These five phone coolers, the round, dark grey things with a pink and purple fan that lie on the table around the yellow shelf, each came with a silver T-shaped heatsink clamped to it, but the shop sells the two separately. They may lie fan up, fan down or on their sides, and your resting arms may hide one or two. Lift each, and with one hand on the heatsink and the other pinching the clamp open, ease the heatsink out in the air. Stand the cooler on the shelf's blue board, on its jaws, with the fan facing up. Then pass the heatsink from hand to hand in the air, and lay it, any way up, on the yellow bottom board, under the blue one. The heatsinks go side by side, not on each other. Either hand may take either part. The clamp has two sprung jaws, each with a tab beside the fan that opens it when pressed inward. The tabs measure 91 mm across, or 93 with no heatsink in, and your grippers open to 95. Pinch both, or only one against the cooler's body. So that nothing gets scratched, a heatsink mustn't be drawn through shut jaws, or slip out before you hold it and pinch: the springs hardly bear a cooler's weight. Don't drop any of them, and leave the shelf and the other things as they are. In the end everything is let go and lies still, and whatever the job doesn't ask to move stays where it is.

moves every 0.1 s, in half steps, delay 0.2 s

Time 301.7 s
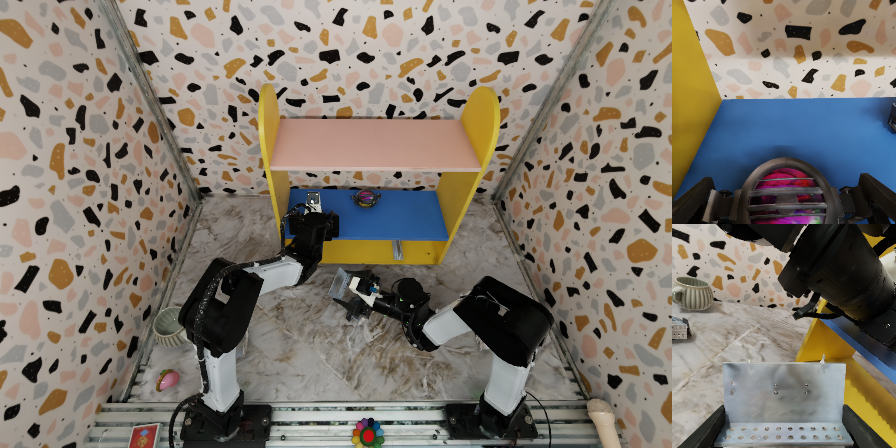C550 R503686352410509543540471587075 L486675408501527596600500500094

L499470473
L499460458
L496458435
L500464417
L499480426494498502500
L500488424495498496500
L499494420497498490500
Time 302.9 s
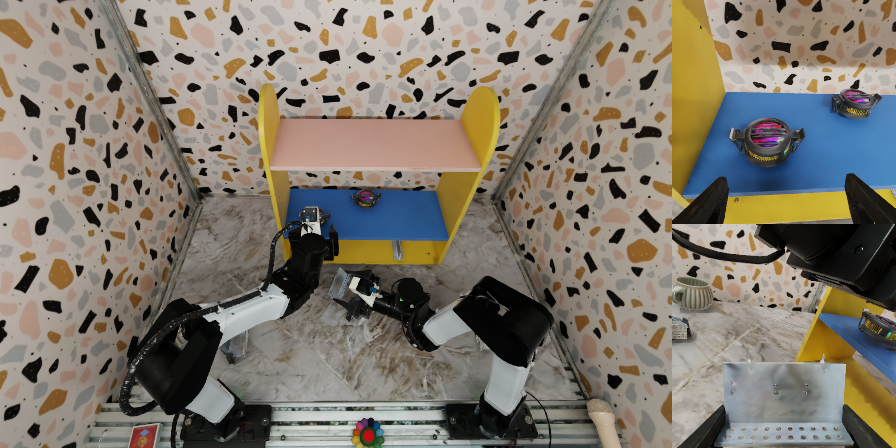C550 R503686352410509543540471587075 L490664383509524597599491493066

R498494524492492503500 L505488444504498479492
R496492538484486505500 L509488436505500476500
R494490552479482506500 L511492416505502476500
R494498532480484503500 L507490440505500481500
R495494529478482504500 L506488452505500481500
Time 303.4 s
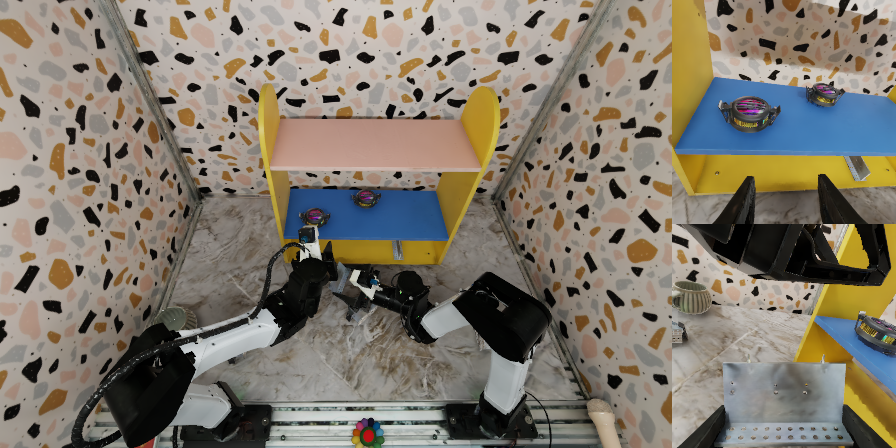C550 R503684358409507541538474589075 L493663368516520597597478488041

R496488538475480507500 L509494458503502485500
R496476551476480508500 L511500452502504486500
R501480544478486507500 L513496460503504488500
R500482523479486506500 L503500485502500493500
R498484507479484506500 L500506503
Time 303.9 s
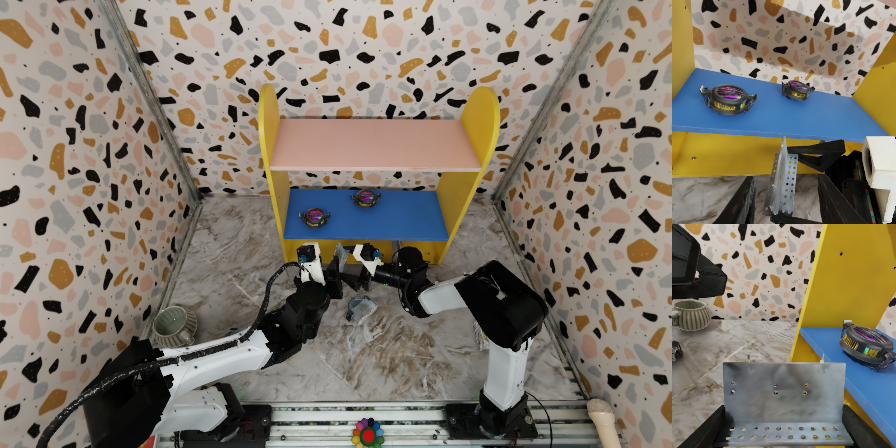C550 R503679369406505534533484593075 L498661357525515596593468481041

R499482508480486507500 L500508510
R499480508482488506500 L503514510
R503484510484490505500 L503514510
R502490509487492502500 L501510512498498501500
R500490503487492502500 L501508514
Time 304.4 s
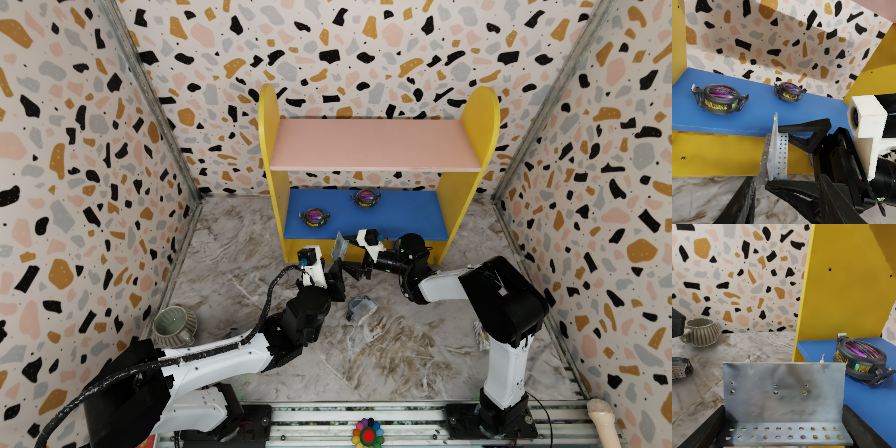C550 R503674372404502527527493596075 L499660356526513596592466480041

R500492497487492502500 L501506517
R502490496487492502500 L503506518
R502490496490494503500 L503504518
R502490499491496502500 L505500514
R503490500494498502500 L504498509
